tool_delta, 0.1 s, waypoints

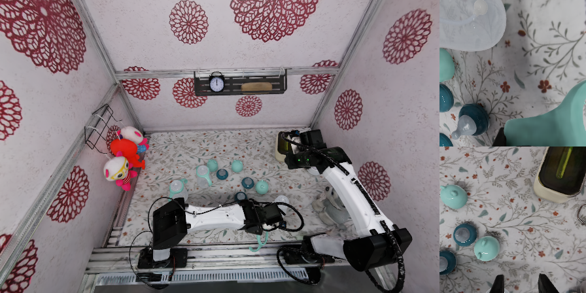R 291 643 459, -11 83 55, 99 2 16, 30. L 142 800 267, 24 90 35, -17 40 -90, 10. Camera 895, -1 76 64, 100 2 0

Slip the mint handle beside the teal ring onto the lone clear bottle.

R500500501500500500501 L525468463523518447490
